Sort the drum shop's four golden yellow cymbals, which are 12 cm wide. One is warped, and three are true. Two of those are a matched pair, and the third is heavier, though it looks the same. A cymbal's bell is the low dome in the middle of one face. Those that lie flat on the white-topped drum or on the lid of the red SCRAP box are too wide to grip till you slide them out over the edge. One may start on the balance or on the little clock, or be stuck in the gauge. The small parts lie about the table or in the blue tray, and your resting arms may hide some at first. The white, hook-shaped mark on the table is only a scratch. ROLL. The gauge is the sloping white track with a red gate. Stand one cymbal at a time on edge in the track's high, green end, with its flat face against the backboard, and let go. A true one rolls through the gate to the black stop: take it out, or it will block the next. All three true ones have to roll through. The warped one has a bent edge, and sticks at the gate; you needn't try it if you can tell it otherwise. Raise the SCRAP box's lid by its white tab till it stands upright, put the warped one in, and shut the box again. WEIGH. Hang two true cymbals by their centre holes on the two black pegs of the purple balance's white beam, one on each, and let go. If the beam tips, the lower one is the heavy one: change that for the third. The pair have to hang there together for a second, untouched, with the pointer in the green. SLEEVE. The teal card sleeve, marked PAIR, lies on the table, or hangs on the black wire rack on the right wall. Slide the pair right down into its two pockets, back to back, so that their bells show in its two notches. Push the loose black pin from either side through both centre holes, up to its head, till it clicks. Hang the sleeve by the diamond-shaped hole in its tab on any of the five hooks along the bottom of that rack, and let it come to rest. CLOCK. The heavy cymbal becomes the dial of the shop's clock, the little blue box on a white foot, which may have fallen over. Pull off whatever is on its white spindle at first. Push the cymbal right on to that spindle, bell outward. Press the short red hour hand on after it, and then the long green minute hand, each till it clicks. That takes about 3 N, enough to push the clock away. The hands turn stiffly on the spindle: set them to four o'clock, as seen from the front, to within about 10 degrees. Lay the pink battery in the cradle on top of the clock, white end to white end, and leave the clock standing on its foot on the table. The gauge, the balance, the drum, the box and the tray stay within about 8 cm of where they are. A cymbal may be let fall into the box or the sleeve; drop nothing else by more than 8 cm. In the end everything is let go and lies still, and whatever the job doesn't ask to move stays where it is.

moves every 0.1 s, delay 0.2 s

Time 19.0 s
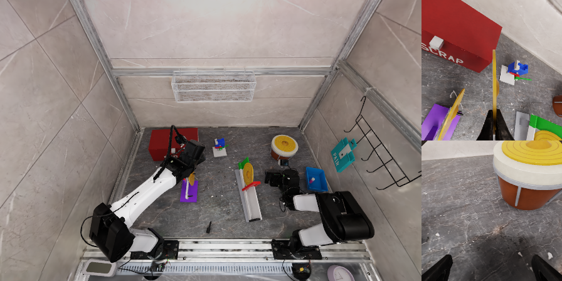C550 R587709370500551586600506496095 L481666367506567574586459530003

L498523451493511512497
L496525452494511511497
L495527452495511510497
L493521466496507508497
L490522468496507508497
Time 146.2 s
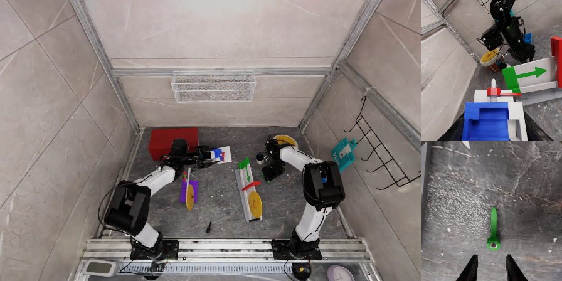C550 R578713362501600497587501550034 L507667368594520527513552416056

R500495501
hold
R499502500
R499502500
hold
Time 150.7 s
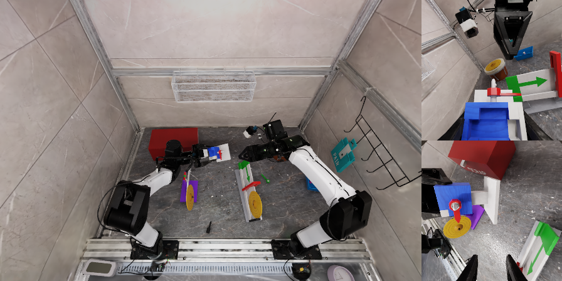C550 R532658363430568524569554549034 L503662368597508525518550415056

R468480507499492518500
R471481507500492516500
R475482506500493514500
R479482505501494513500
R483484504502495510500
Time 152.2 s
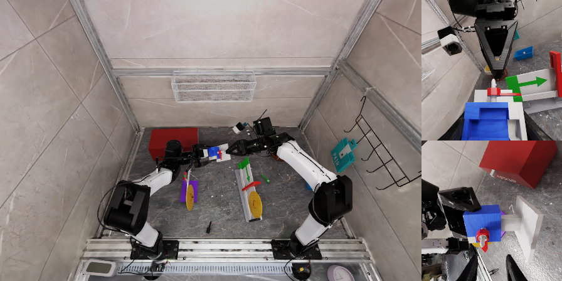C550 R519658367415552511550572548034 L503662368597508525518550415056

R496492500502498503500
R498497500
hold
hold
R500502500
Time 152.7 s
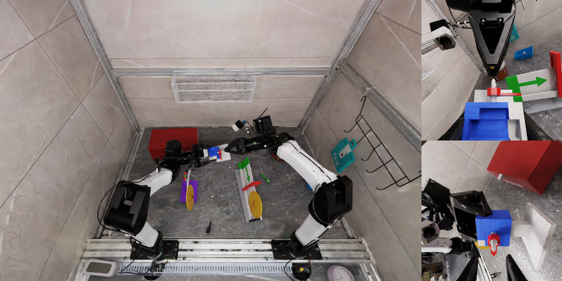C550 R517655367413548511546572552034 L503662368597508525518550415056

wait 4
R499501502500501499500
R498502504501501499500
R493504505
R488506507503502499500
R485507506503502499500
R485509506502502499500
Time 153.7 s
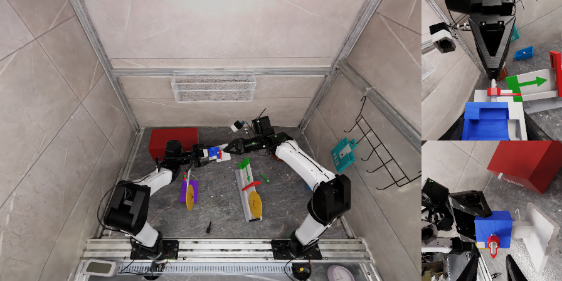C550 R515656367413548509546573551034 L503662368597508525518550415056

R490511505
R494513505500502498500
R498512504500502497500
R499511503500502497500
R499510502499502497500
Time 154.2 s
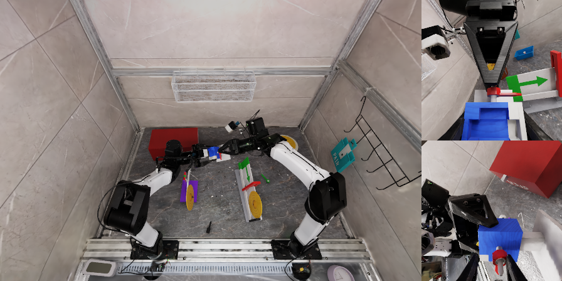C550 R510657368412547510545572553034 L503662368596508526518550415056

R500509502 L501498499
R500509501 L501498499
R500509501 L501498499
R500508501500501498466 L501498499
R500508501500501498466 L501497499
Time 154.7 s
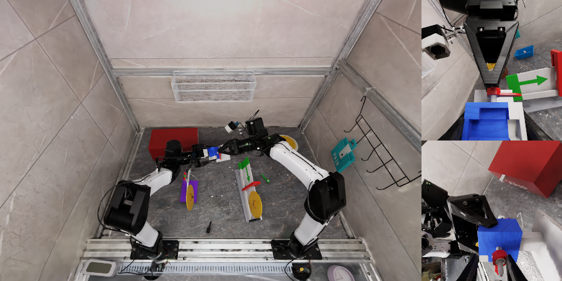C550 R510658368413548510546572552034 L503663368596508526519549415056

R499504498499499500487 L501498499
R498501496499498501494 L501497500
R498501496499498501494 L501497500
R498501496500498501494 L501497500
R498501496 L501497500
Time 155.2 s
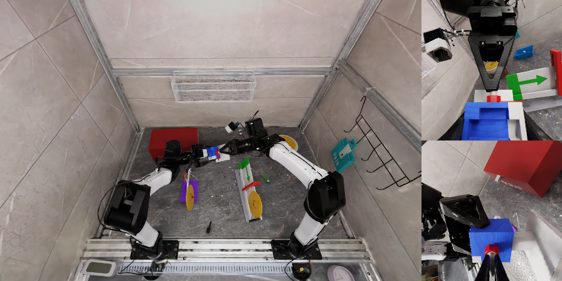C550 R510659369414550512548571551007 L502663368596508525518549415056

R499500496 L501497500
R499500496 L501496500
R499500496 L501496500
R501500495499498500494 L501496500
R503499495 L501496500
R506498495 L501496500
R509496495 L501496500
R512495494 L501496500
R515493494 L501496500
R517492493 L500496500
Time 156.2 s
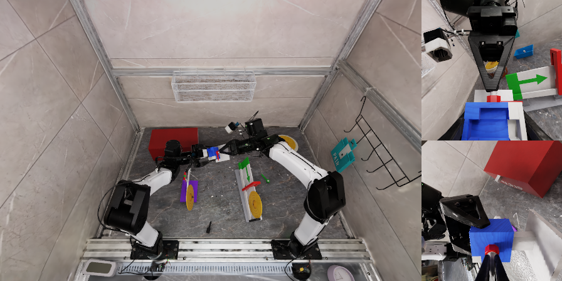C550 R511660369414549512548571551007 L502663368596509526518549415056

R518490492 L499496500
R520488490 L498496500
R523487490499498499494 L498496501
R521487491 L498497501
R525485493 L497498503
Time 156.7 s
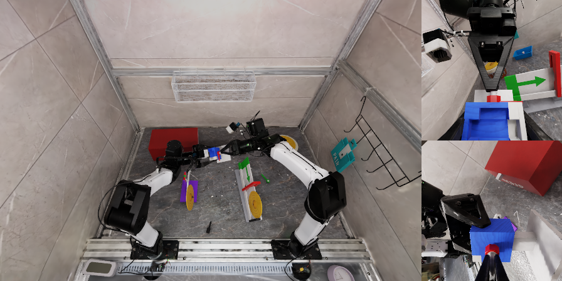C550 R512659368413549509546572552006 L504663367597508524517549414056

R529482495 L496498504
R530480497500502499494 L496499504
R531479499500504500494 L494500505
R529480500500504500494 L493500506501497501490
R528481500500505500494 L492501506501497501490
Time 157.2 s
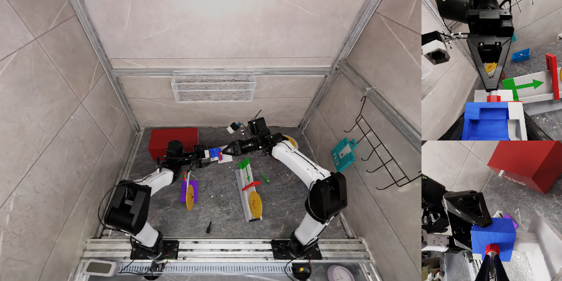C550 R513658367413549507545571554006 L505662366597507522516549414056

R528482500500505500494 L492502507500497501490
R527482500500505500494 L491502507500497501490
R527482501499505500494 L491503507500496501490
R527483501499505499494 L491504507500496501490
R527484501499505499494 L491504507500496501490
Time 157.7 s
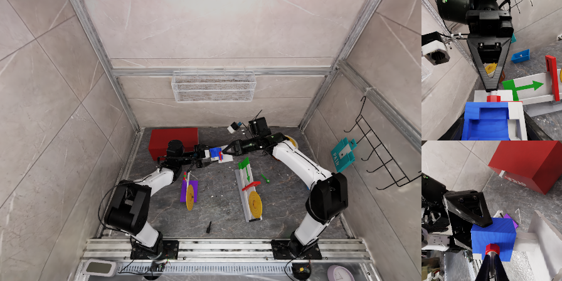C550 R514658367413549507545571555006 L506661366597507521515550415056

R527484501499505499494 L491504507500496501490
R527484501499505499494 L491504507500496501490
R526483500498505499494 L491504507500496501490
R525481500498505499494 L491504507500496501490
R524480501499505499494 L491504507500496501490
R523480501499505499494 L491505507500496502490
R522480501499504500494 L491506507500496502490
R522480501499505500494 L490507507499496502490
R522481501499504500494 L490507507499496502490
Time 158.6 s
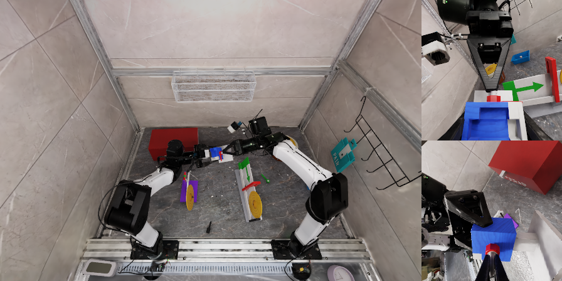C550 R514657367413549507545571555006 L506660366598506521515550415056

R522482501499505500494 L490508507499496502490
R522482501499504500494 L490508507499496502490
R522482501499504500494 L490508507499496502490
R522482501499505500494 L490508507499495502490
R522482501499505500494 L490508507499495502490
R522482501499505500494 L490508507499496502490
R522482501499505500494 L490508507499496502490
R522482501499504500494 L490508507499495502490
R522482501499504500494 L490508507499495502490
R522482501499505500494 L490508507499495502490
R522482501498505500494 L490508507499495502490
R522482501498505500494 L490508507499495502490
R521481502498505500494 L490508507499495502490
R520479502498504500494 L490508507499495502490
R520479502499504500494 L490508507499495502490
R519480503499504500494 L490509507499495503490
R519482502498504500494 L490511507498495503490
R519482502498504501494 L490511507498495503490
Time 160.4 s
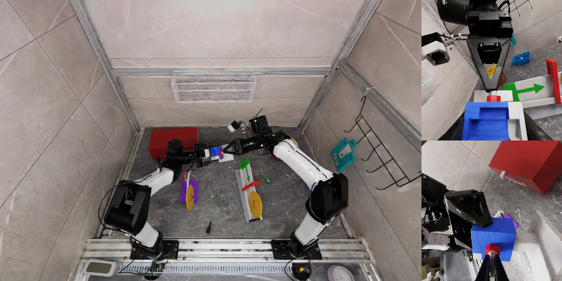C550 R514656367414550508545570555006 L506659366598505521516550415056

R519483502498504501494 L489512507498495503490
R519484502498504501494 L489513507498495503490
R519484502498504501494 L490513507498495503490
R519484502498504501494 L490513507498495503490
R519484502498504501494 L489513507498495503490
R519484502498504501494 L489513507498495503490
R519484502498504501494 L489512507498495503490
R519484502498504501494 L490513507498495503490
R519484502498504501494 L490513507498495503490
R519484502498504501494 L489513507498495503490
R519484502497504501494 L490513507498495503490
R519483502497504500494 L490513507498495503490
R518482503497504501494 L489513507498495503490
R518481504498504501494 L489513507498495503490
R518482504498505501494 L490513507498495503490
R518482504498504501494 L490513507498495503490
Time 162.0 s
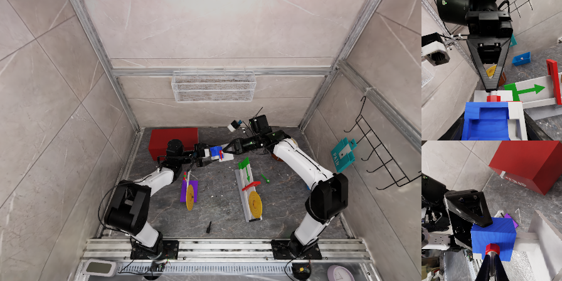C550 R514655367414550507545570555006 L506659366598505521516550415056

R518482504498504501494 L490513507498495503490
R518482503498504501494 L489513507498495503490
R518482503498505501494 L489514507498495504490
R518482503498505501494 L490514507498495504490
R518482504499504501494 L490514507498495504490
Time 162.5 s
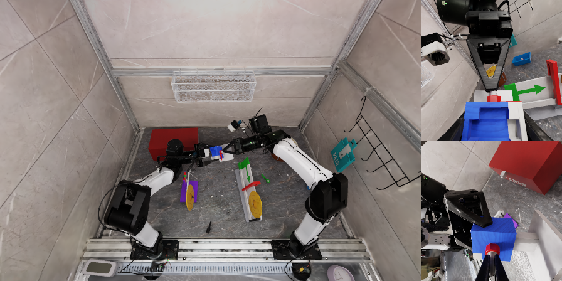C550 R514655367414550507546570555006 L506659366598504521516550415056

R518482504499504501494 L489514507498495504490
R518482503499504501494 L489514507498495504490
R518482503498505501494 L490514507498495504490
R518482503498505501494 L490514507498495504490
R518482504498504501494 L489514507498495504490
R516482505499505502494 L489514507498495504490
R515482507500505502494 L490514507498495504490
R513485507500505502507 L490514507498495504490
R510488508500506503500 L490514507498495504490
R507492508500506503516 L490514507498495504490
R505495508500506503516 L490514507497495503490
R503496507501505502529 L494512503496497502490
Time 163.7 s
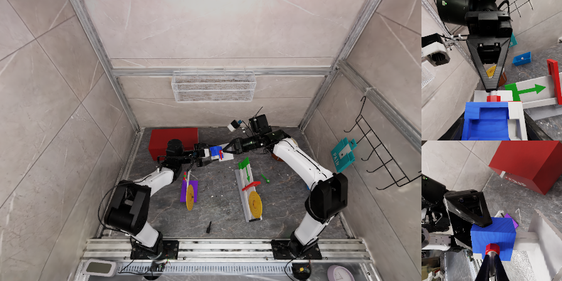C550 R514656367414550508546571553012 L505659367597505522517552416056

R502494506503504502520 L502510496496500502490
R502493507503504502510 L505507494497502501490
R502495505503504501505 L504504495
R502495504502503500505 L504500496
R502496504502503500500 L503499497
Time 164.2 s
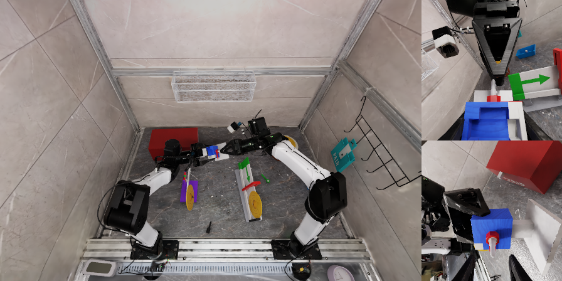C550 R513658368413549508546573551043 L502662369596508527519550416056

R504495504502503500500 L503498498
R505496505502503500500 L501498499
R506495505502503499500 L501498499
R506493505503503500500
R506493506503503500500
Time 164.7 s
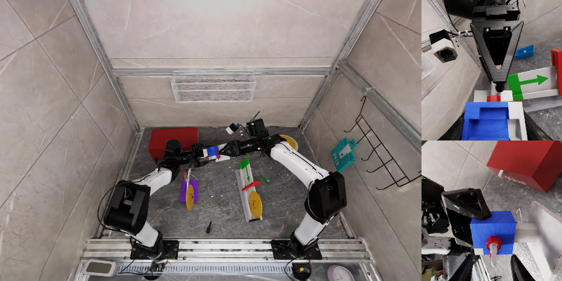C550 R512660367413549508545573551045 L502663368596508526518550415056

R506493505503503500500
R506492505502503500500
R506492505502503500500
R505492504502503500500
R504492502
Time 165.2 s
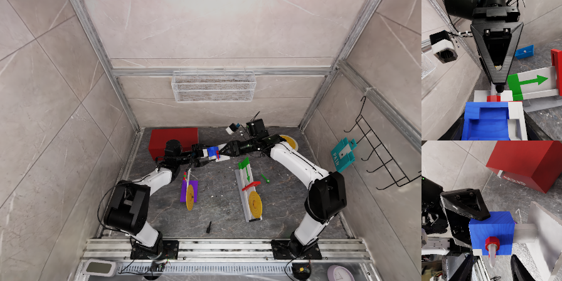C550 R512660367413549508546573551045 L503662368596508526518550415056

R503492501
R502493501
R502496501
R501499502
hold
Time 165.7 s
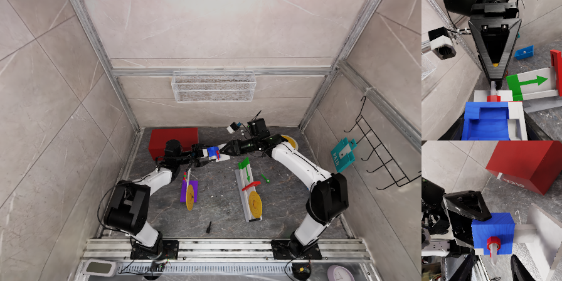C550 R512658367413549511547572551045 L503662368596508525518550415056

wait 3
R498499501
R497499502
R494500503
R491503504500500501500
R489507504
R488510504
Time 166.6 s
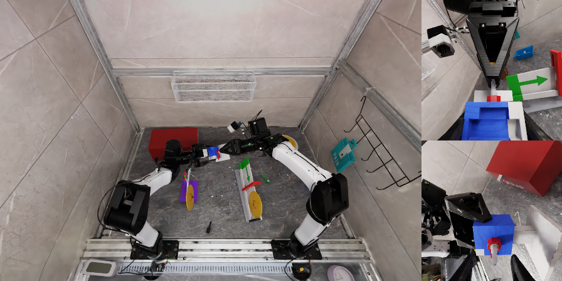C550 R512657368413548512547572552045 L503662368596508525518550415056

R488513502
R487516501497499500500
R488518501496499499500
R490518500496499499500
R491519499496499498500
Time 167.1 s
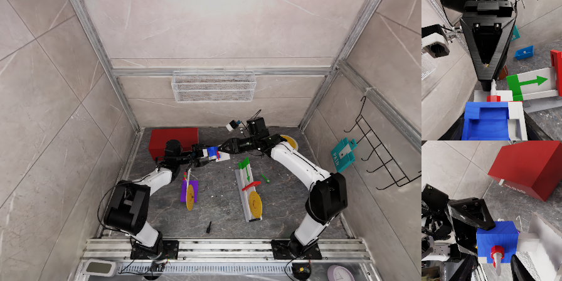C550 R510656370412546513546572552045 L503662368596508525518550415056

R493517499496499498500
R494516499496499498500
R495516499496499498500
R495515499497499498500
R495515499497499498500
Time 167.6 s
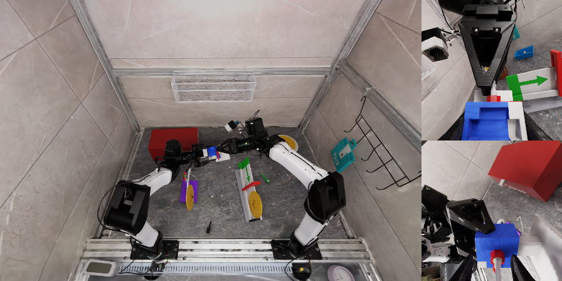C550 R509657370412546513546572552045 L503662368596508525518550415056

R496513499497499499500
R498509499
R500505499
R500503498
R500502498
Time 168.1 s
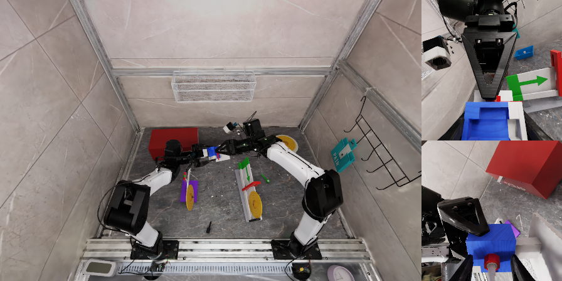C550 R508660370413547511546573550045 L503662368596508525518550415056

hold
hold
hold
R500499499500499500460
R500499499500499500460
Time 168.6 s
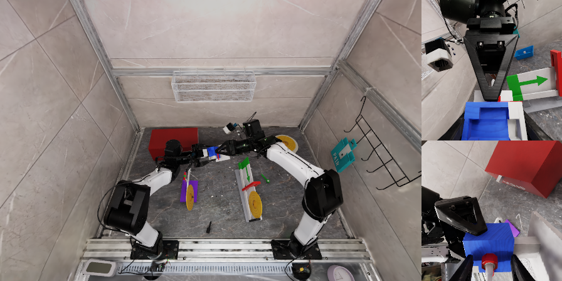C550 R508661370413548511546573550045 L503662368596508525518550415056

R499498499500499500476
R500499500500500499483
R500500500500500499483
R500499500500500499483
R500499499
R500500499
R502499499
R504499499
R507498499
R509497499
R512495499
R512494497
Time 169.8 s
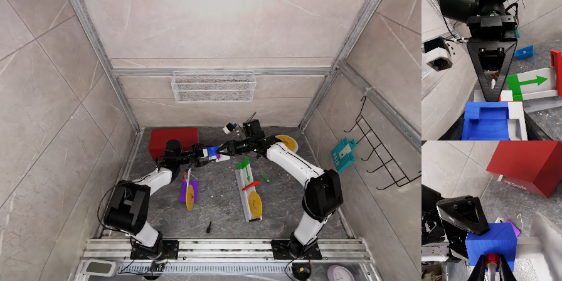C550 R508661369412547510545573551017 L503662368596508525518550415056

R514493497
R516492497
R517490498 L499500502
R518489498 L498500502
R518490498 L498500502
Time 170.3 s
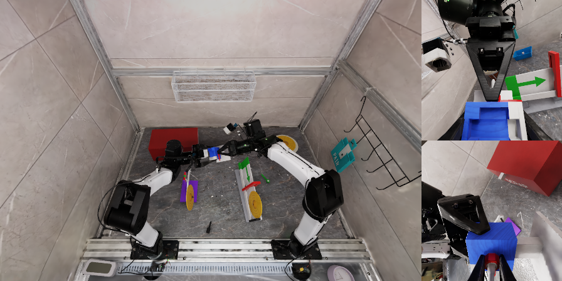C550 R509661369412547508545574551017 L503662367597508524517550415056

R519489499 L498500502
R521489499 L498501503
R520490498499502499490 L498501503
R521490497 L498501502
R521489496499501498490 L498501502
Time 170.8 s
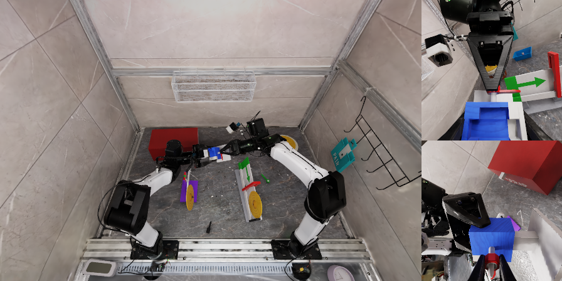C550 R512659368412547508544574551017 L504662367597508524517550415056

R519491496 L499501501
R520490497 L499501501
R521488497501501499490
R517484498 L501502499
R513480500505501502490 L502503498
